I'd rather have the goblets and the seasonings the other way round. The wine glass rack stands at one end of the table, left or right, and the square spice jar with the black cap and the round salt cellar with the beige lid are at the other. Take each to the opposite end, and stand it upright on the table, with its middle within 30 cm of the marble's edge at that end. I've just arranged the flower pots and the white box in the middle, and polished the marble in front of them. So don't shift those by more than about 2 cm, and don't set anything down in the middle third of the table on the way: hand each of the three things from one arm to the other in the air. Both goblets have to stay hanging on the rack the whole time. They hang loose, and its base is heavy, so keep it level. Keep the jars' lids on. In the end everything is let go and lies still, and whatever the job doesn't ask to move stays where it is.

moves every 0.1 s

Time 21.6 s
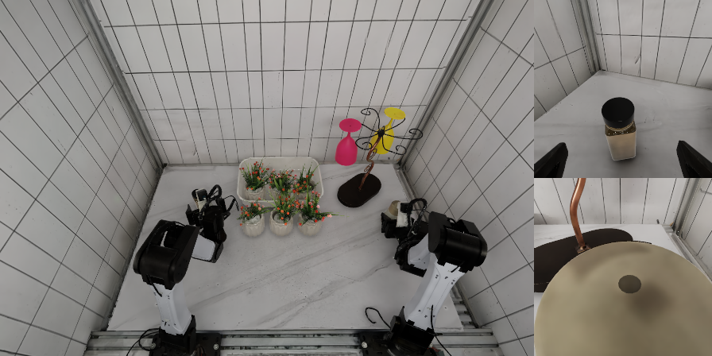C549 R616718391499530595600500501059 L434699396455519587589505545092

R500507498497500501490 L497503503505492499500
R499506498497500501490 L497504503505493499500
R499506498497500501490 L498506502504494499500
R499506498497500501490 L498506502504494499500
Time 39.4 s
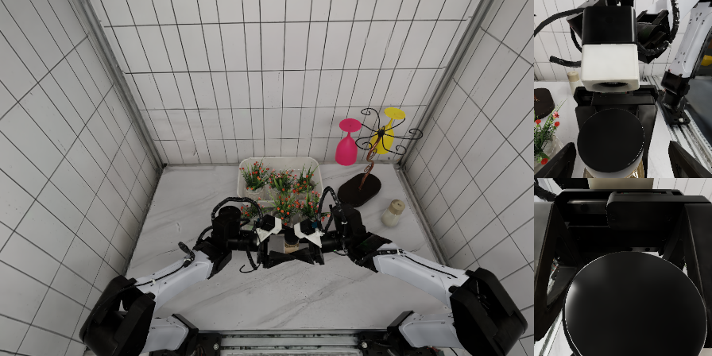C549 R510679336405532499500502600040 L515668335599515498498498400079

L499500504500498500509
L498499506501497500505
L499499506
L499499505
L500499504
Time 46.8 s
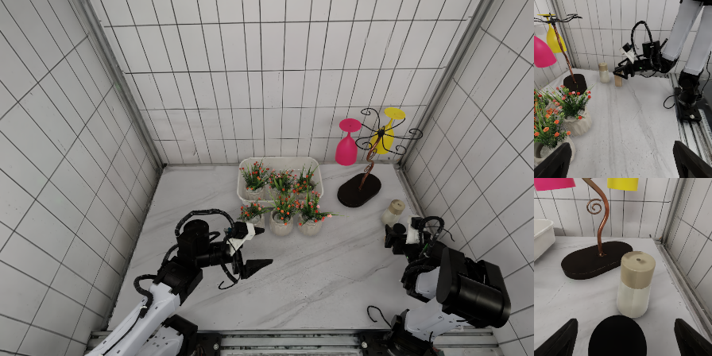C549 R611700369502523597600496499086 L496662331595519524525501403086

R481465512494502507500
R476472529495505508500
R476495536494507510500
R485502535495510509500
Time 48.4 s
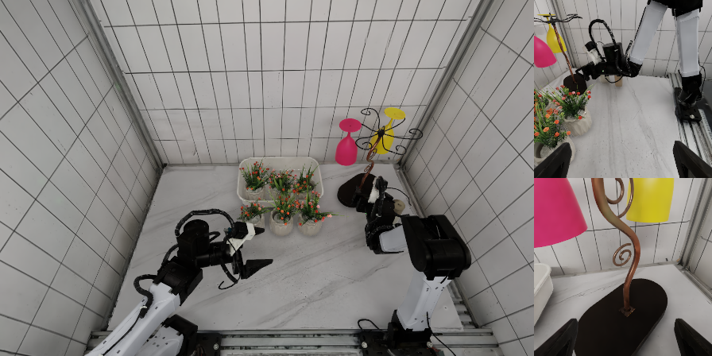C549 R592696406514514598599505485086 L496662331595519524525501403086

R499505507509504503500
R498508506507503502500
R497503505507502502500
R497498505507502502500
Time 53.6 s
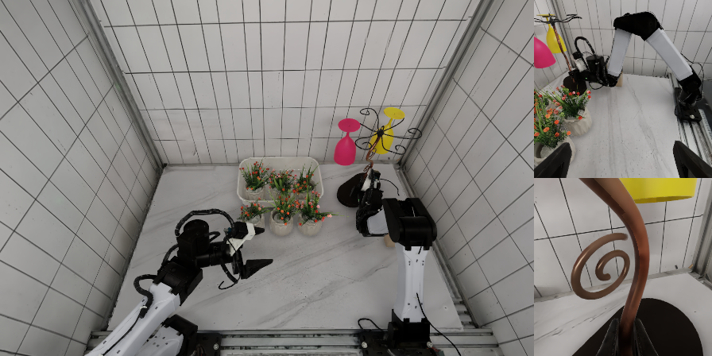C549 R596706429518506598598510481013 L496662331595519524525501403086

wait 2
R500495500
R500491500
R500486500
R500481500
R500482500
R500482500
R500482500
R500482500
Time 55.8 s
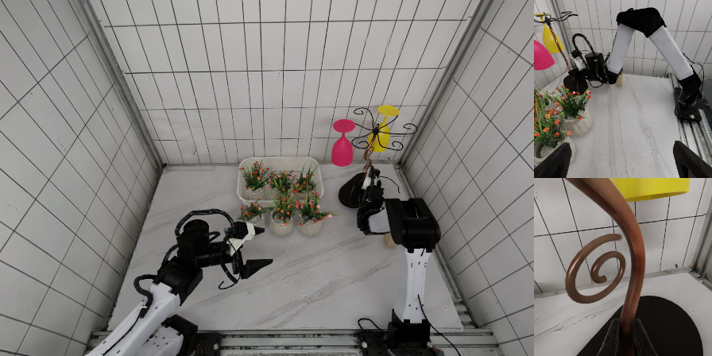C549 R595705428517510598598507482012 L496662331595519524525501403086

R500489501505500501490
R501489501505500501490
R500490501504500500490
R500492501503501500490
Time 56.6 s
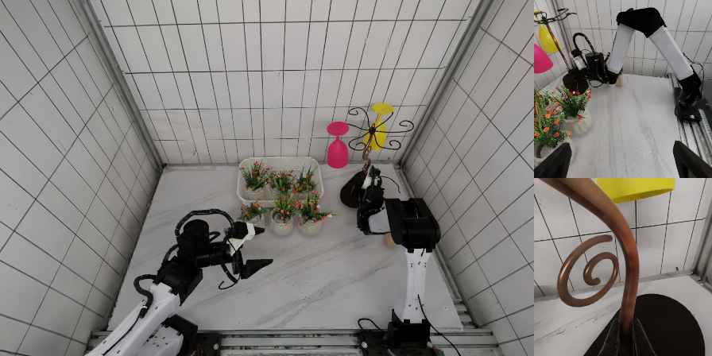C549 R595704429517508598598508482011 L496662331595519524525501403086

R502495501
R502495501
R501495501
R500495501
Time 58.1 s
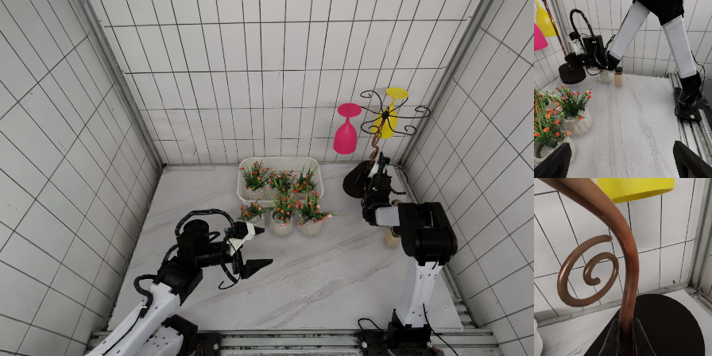C549 R596685427519507598597516480010 L496662331595519524525501403086

R495509500495498505490
R496518501494498503490
R495517501495498503490
R495512501497498503490
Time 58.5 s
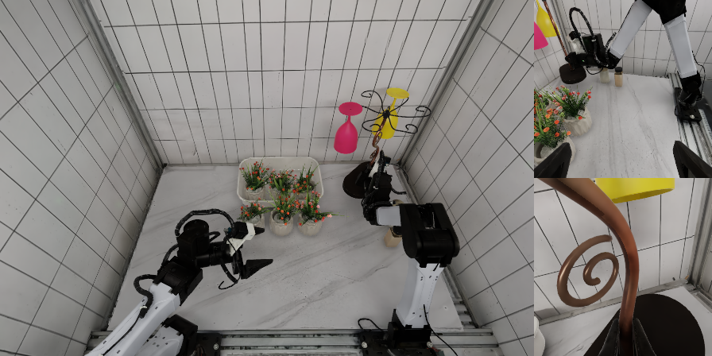C549 R596687427519511598596517480010 L496662331595519524525501403086

R496509502498498503490
R496508502
R497506502
R498505501
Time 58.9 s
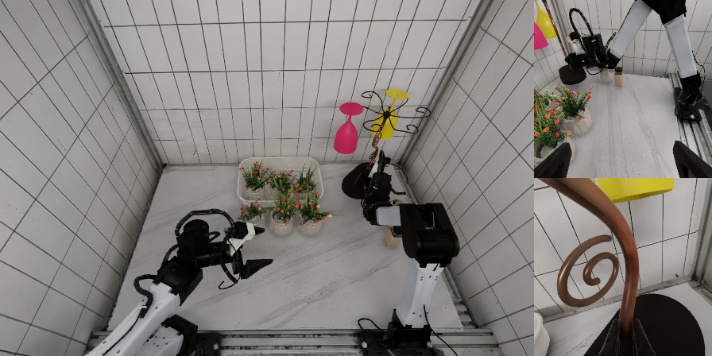C549 R595688427517512598596519481010 L496662331595519524525501403086

R499505501
R499504501
R499504501
R499504501
R500502501
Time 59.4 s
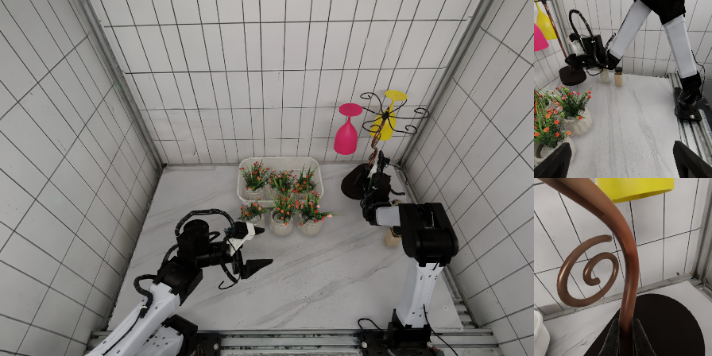C549 R595689427517513598596519481010 L496662331595519524525501403086

hold
R501497501
R501496500
R501496500
R499492497 L500500499500499500460
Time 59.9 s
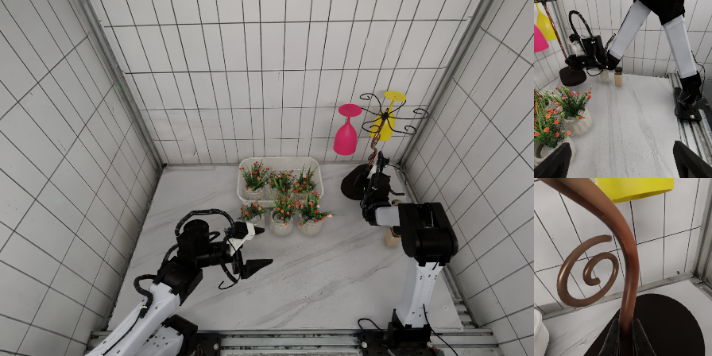C549 R595690427517513598596519481010 L496662331595519524525501403077

R497489493501499499490 L500500499500499500460
R493480485501496499490 L500500499500499500476
R490472478501493499490 L499500499
R486462469501488499490
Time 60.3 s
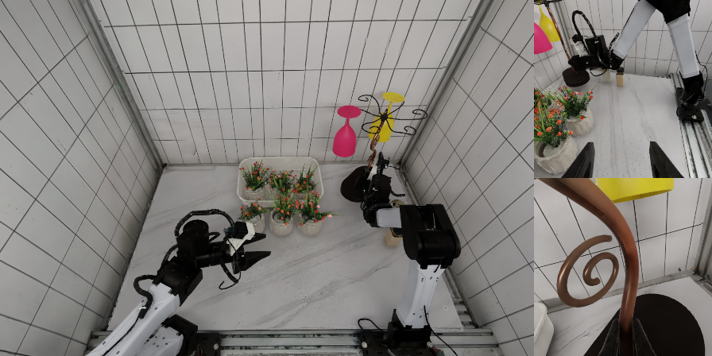C549 R593689424513516598597519484010 L496661332595519526526502403045

R483451466503485499490 L499501498
R485452470505486499490 L499501498
R484456469504485499490 L500502499
R484464467502485499490 L500503499
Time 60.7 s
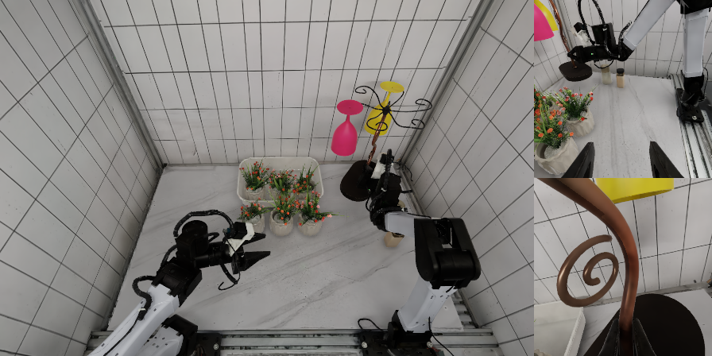C549 R587675416499510599598521499010 L496661331595518526526503403045

R485472464499484499490 L500503500
R484475462498484499490 L500503499
R482475461498483498490 L500503499
R480476460498483498490 L499503499
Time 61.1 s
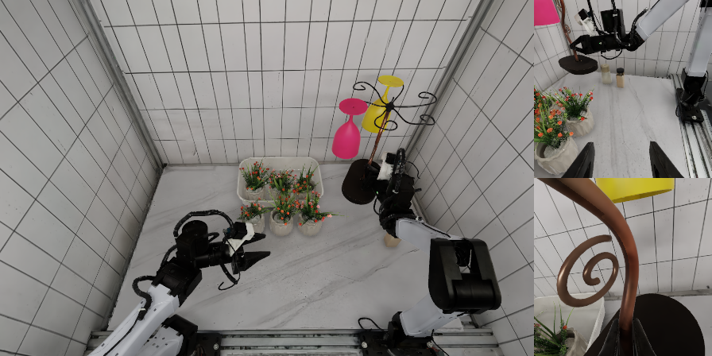C549 R583665407485510598597521513010 L496661331595519526526502403045

R477478459498482498490 L499503499
R477481458498482499490 L499502499
R477485458498482499490 L499502499499499500500
R477490457497482499490
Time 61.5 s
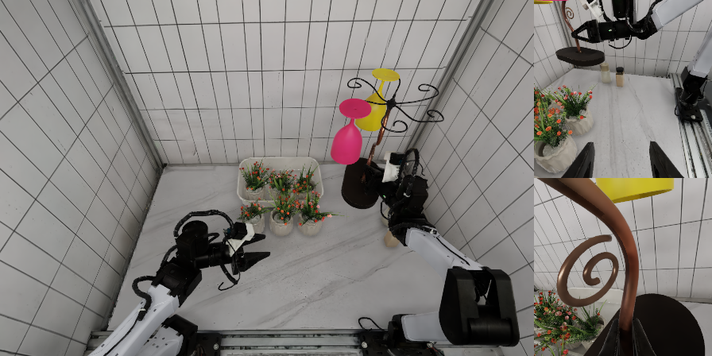C549 R576655396469507595593521529010 L496661331595519526526501403045

R476493457496482498490
R476496457496482498490
R474500456496482498490
R473503455495482499490
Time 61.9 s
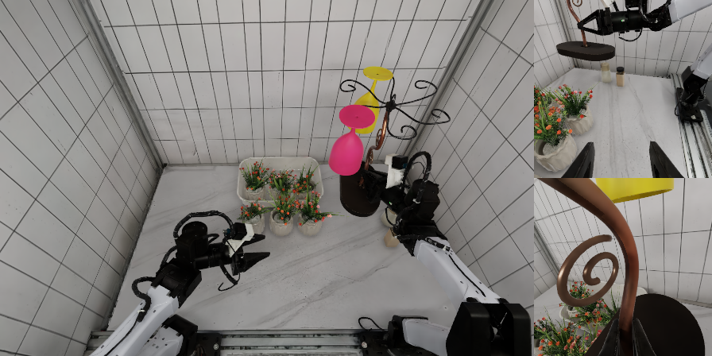C549 R569648384454505589587519545010 L496662331595519526527501404045

R475508459494484499490
R475512460494484499490 L500499500
R472515459494483499490 L500499499
R472518461493483499490 L500499499500499500500
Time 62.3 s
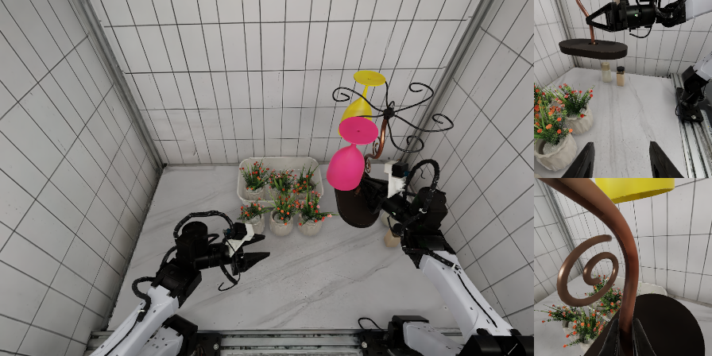C549 R562645373442504581580519557010 L496662331594519527527501404045

R470520460493483499490
R469520460494483498490
R469522460494483498490
R468523461493483498490 L499501500
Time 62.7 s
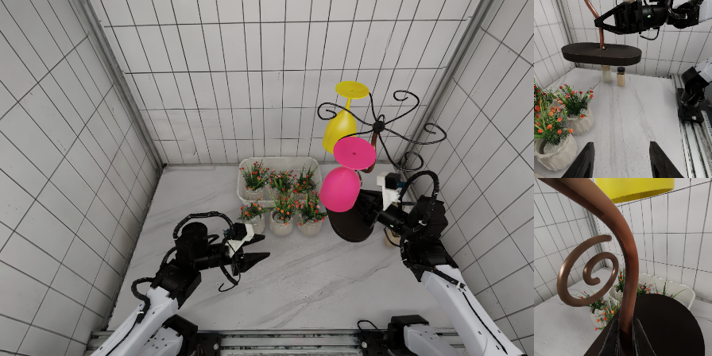C549 R553645361429503570569517570010 L496661331594519527527501404045

R468525463493483498490
R468527465492484498490
R467529466492484498490 L499500500500499500500
R467530468492485498490
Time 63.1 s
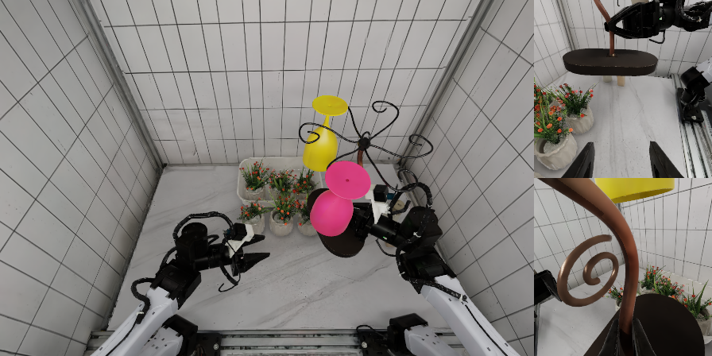C549 R542646350417503556556517581010 L496662331594519527528501404045

R468530470492485497490 L499499500
R467530473493486497490
R467529475494486497490 L499500499500499500500
R468528478495487497490
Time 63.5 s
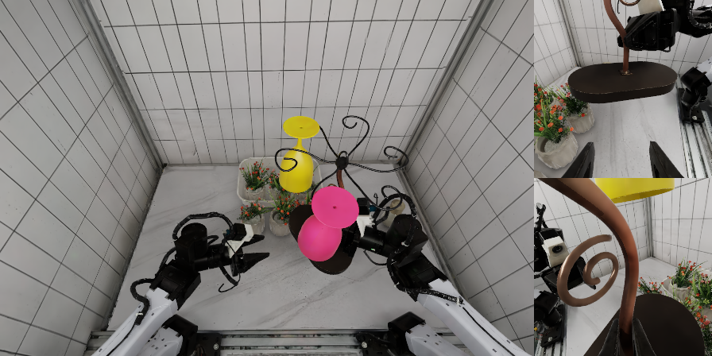C549 R530650339408504539539519590010 L495661331594519528529501404045

R467527484496490497490
R468526491496493498490
R474523495497496498490
R479520502497499498490 L500500499500499500500
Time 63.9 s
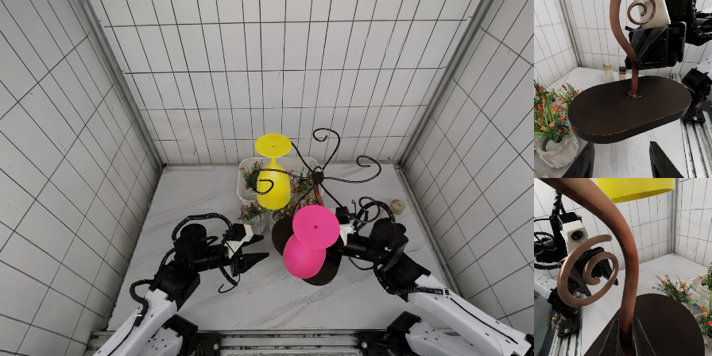C549 R519655334404506528529520594010 L495661331594519529529501404045

R483515507498502498490
R484511509498503499490
R486509508498503499490 L499499500
R489504507
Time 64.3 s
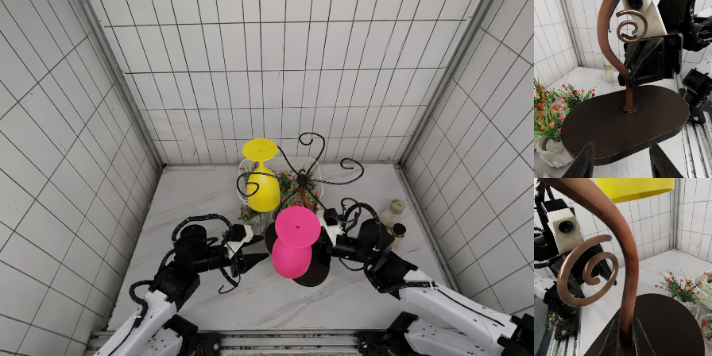C549 R514659335404509528529521593010 L495661330594519529530501405045

R490500507
R491497506
R490495506 L499499499
R490493505
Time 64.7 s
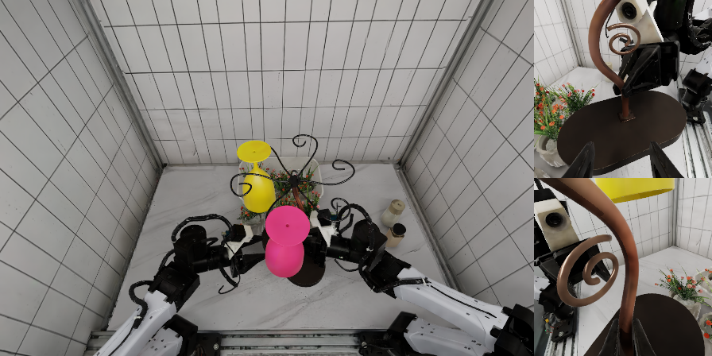C549 R511661336405510529531522593010 L495661330594519530530501405045

R491491505
R495490504
R497490504
R498491503
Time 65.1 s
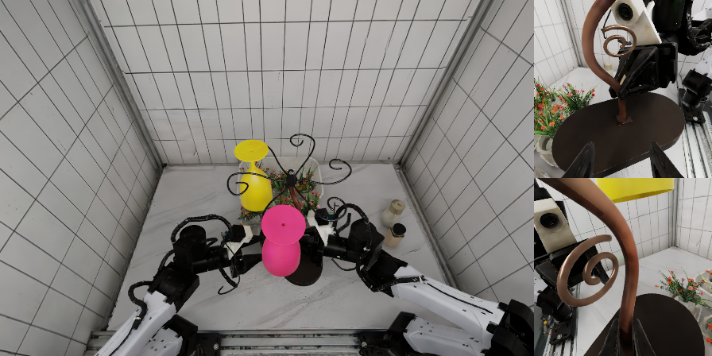C549 R510661336405510530531521593010 L495661330594519530530501405045

R498491503
R498492502
R498493502
R499495501
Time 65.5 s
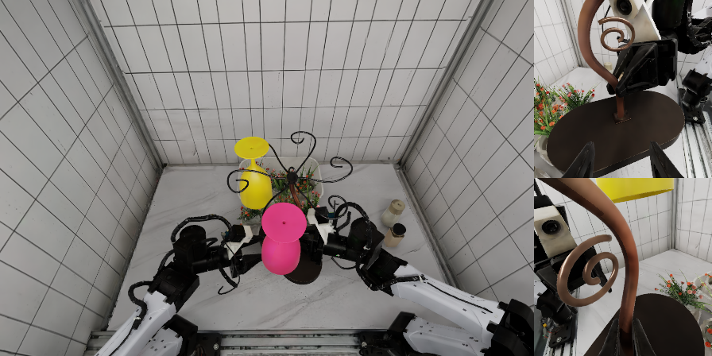C549 R510659337405509530531521593010 L495661330594519530530501405045

R499498501
hold
hold
hold
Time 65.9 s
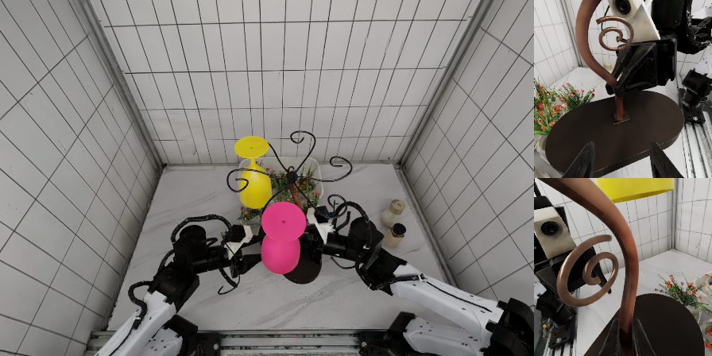C549 R509659337405509530531521593010 L495661330594519530530501405045

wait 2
L507503503
L513505506500499499500
L524507511
L529506516500497497500
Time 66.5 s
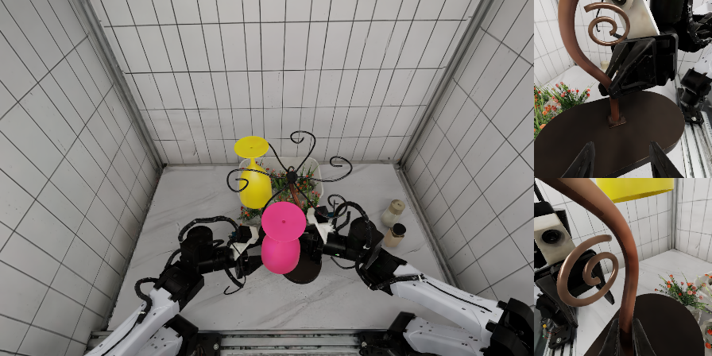C549 R509659337405509530531521593010 L500664330594521527528499404045

L528502517502495496500
L523496517504495496500
L518489515506495495500
L515487514506496495500
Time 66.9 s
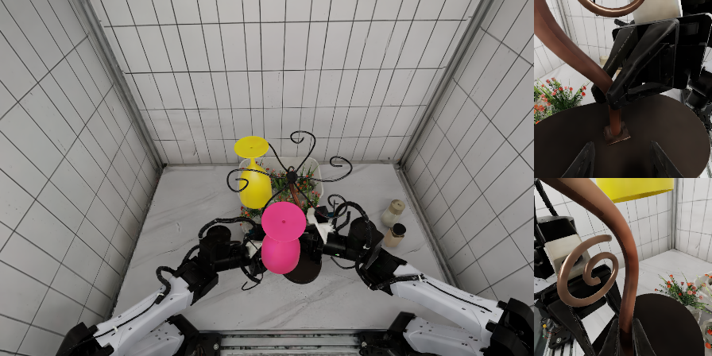C549 R509659337405509530531521593010 L507669333593523529530497405045

L514486512505497495500
L512485510505498496500
R500498499 L512486509504498496500
R500498498 L512487508504499497500
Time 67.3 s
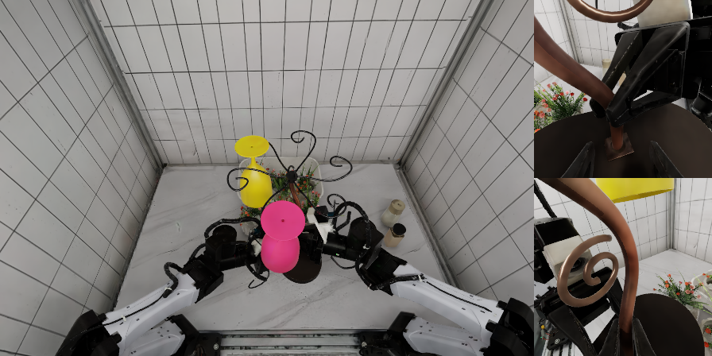C549 R509659338405509531532521592010 L510669335593521530531498405045

R500498498 L512488508503499497500
R500498498 L511489508503499497500
R500498498 L508489506503499497500
R500497498 L505490505503499498500
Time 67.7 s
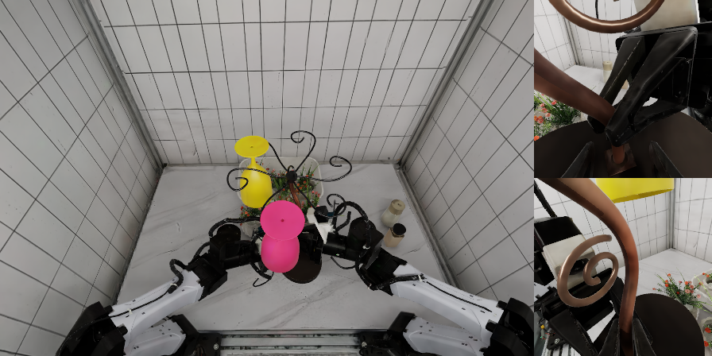C549 R509659338405509531533521592010 L513669336593520531532499405045

R500497498 L504490504502499498500
R500497498 L504490504502500498500
R500497499 L504490503502500498500
R500497499 L504490503502500498500
R500497499 L503490503502500498500
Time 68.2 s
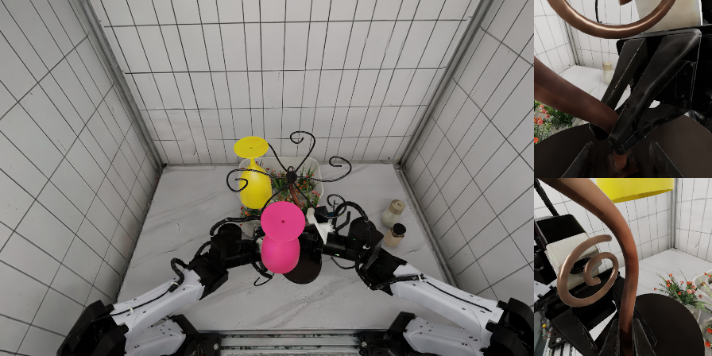C549 R509659337405509530531522592010 L513668337593520531532498405045

R500497500 L502491502502500498500
R501497501 L501493501
R501497501 L500496501
R501497501 L500498500
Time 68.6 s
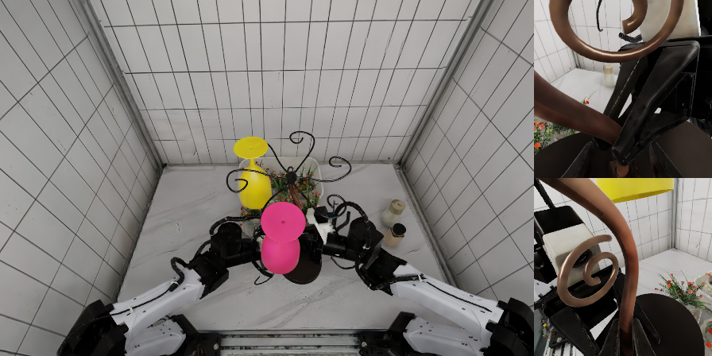C549 R509659337405509530531521593010 L514667337593518531532499405045

R501497501
R501498501
R501498501
R501498501
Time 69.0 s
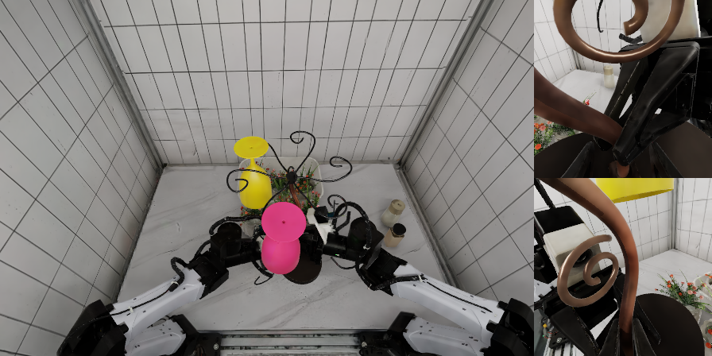C549 R509659337405509530531521593010 L514666337593518531532499405045

hold
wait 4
L500500500500500500460
L500500500500500500460
L500500500500500500477
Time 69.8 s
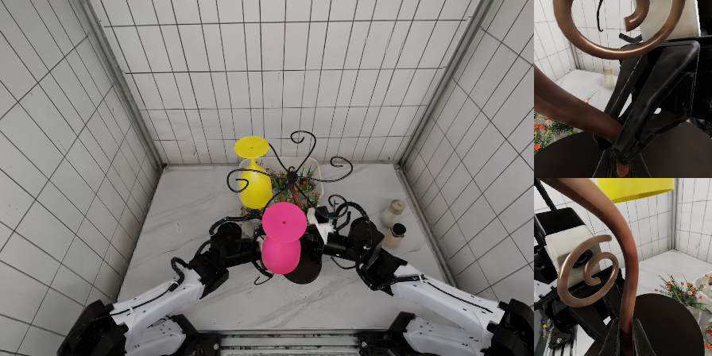C549 R509659337405509530531521593010 L514666337593518531532499405011

L499500501500500500490
L500500500500500500490
L500500500500500500490
L500500500
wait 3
R499502500 L499498501
R499505500 L500495500
R500505500 L500495500
R500505500 L500496500
R500505500 L499496500
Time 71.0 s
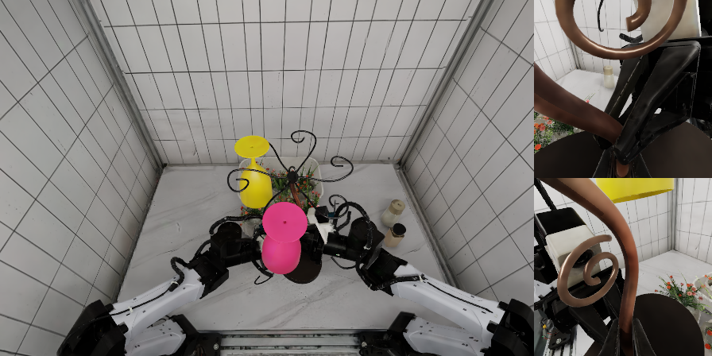C549 R509658337405508530531521593010 L514666337593518531532499405011

R500505500 L500496500
R500506500 L500496500
R500505500 L500496500
R500506500 L499497500
R499505500 L500497500
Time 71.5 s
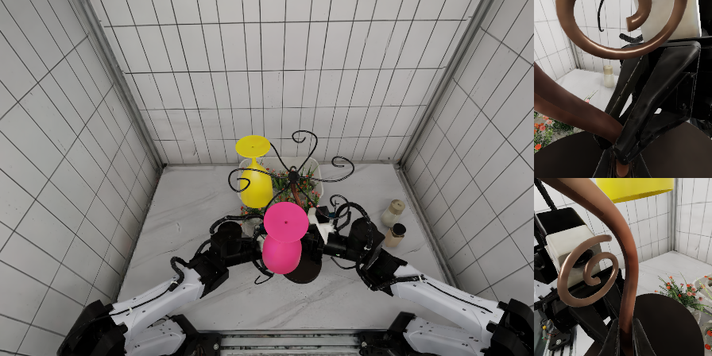C549 R509658337405507530531521593010 L514666337593519531532499405011

R499505500 L500497500
R499505500 L500496500
R499504500 L500496500
R499504500 L500496500
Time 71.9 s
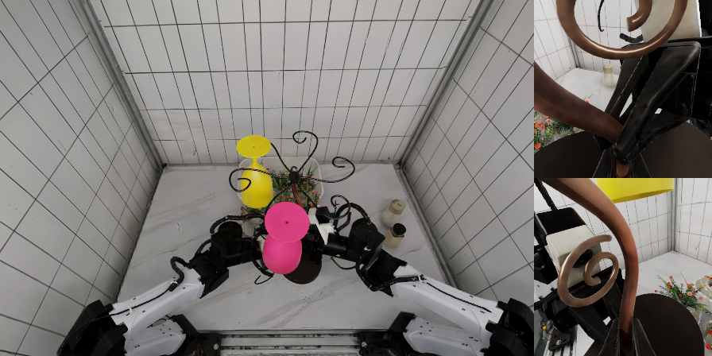C549 R509659337405507530531521593010 L514666337593519531532499405011

R499504500 L500496500
R499504500 L500496500
R499504500 L500496499
R500504500 L501496499
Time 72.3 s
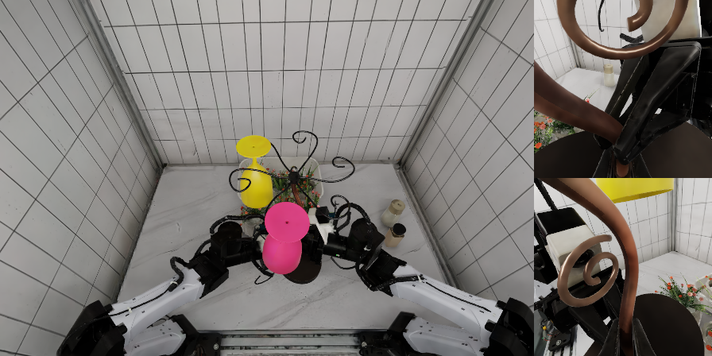C549 R509659337405507530531521593010 L514666337593519531532499405011

R500504500 L501496499
R500504500 L500496500
R500504500 L500496500
R500504500 L500496500
R500504500 L501496499
R500504500 L501496499
R500504500 L501497499
R500503500 L501497500
R500503500 L501497500
R500503500 L501497500
R500503500 L501497499
R500503500 L501497500
R500503500 L500497500
R500503500 L500497500
R500503500 L501497499
R500503500 L501497499
R500503500 L501497500
R500503500500500499534 L500497500
R500503500500500499534 L500497500
R500505500497500499525 L501497500
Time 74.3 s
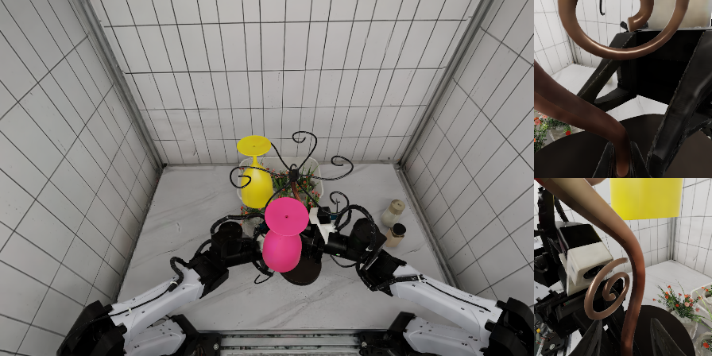C549 R509656337405502530530515594043 L514667336593521530532494405011

R500514500492500497500 L500494502506500499490
R500516500491500496500 L500492502507499499490
R500516500491500496500 L500492502507499499490
R500515500491500496500 L500492502506499499490
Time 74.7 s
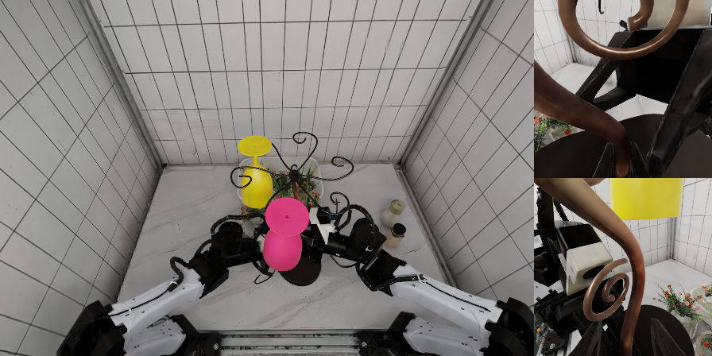C549 R509657337405504530530516594043 L514667336593521530531495405011

R500512500493500497500 L500492504506499499490
R512507496495500498500 L500493503505499498490
R524501493 L500493503504499498490
R537497491500501499500 L496494501
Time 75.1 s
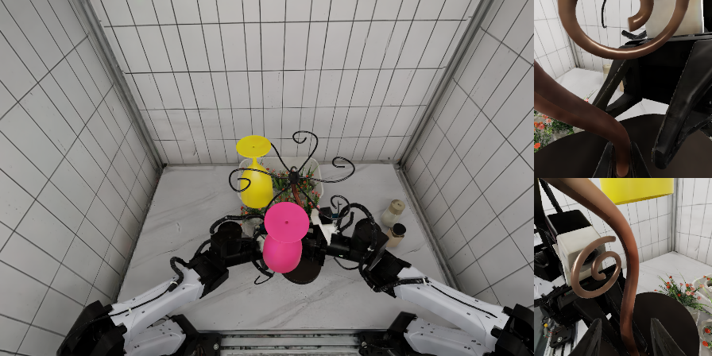C549 R513657336405506531531520593043 L514666337593519531532499405011

R544499492500503499500 L493497499
R545505492499503497500 L490498496
R531512493498501496500 L490498496
R530514499498505494500 L482500496
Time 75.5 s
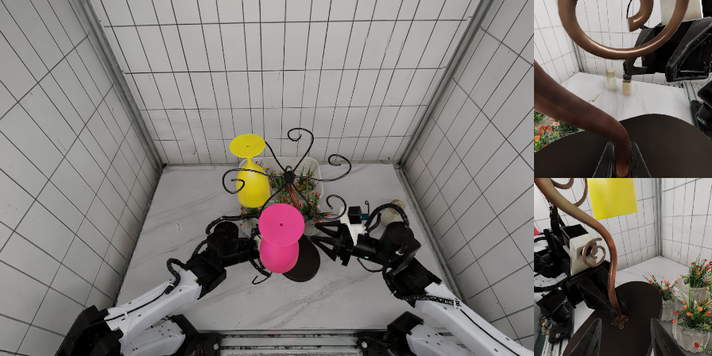C549 R527653336407504537537519591043 L512663337593516533533501406011

R532515505499510493500 L476503495497500502490
R531513507500512493500 L475507495496500502490
R535510512501515493500 L469508498495497503490
R535511517500516492500 L465510501494495503490
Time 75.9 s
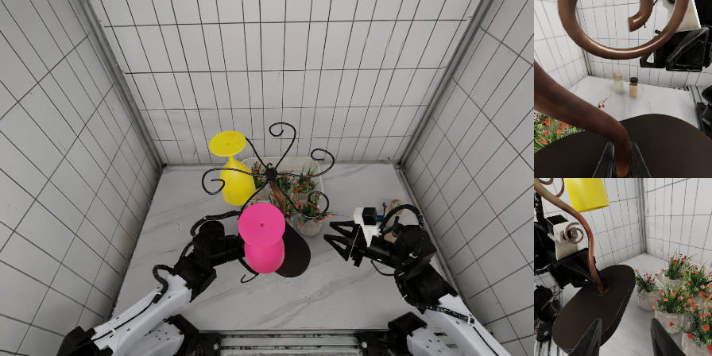C549 R535653337412507547547516587043 L505660339592513536536504407011

R532509517500515493500 L466512502493494504490
R533506518501516493500 L465513505492493503490
R532500517503516493500 L465514506491493503490
R534496518504516493500 L462515508491492503490
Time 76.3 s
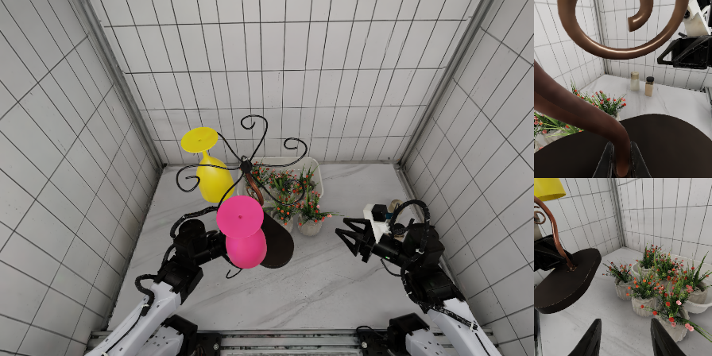C549 R547656343423514562563515576043 L491657344587512549548504413011

R537496520504517493500 L461515509491491503490
R537495519504517492500 L461514509491491502490
R536496518503517492500 L463513508491492501490
R536497519503518492500 L463512508491492501490
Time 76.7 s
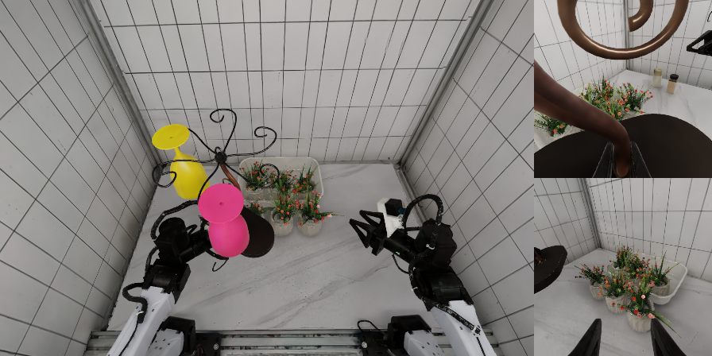C549 R558654349436516575577510563043 L476657350578513561562504421011

R538498521502518492500 L464510509491492500490
R538499521501518492500 L467509508492493500490
R540497521501517492500 L468507509493494499490
R541495521502516492500 L468507511494494499490
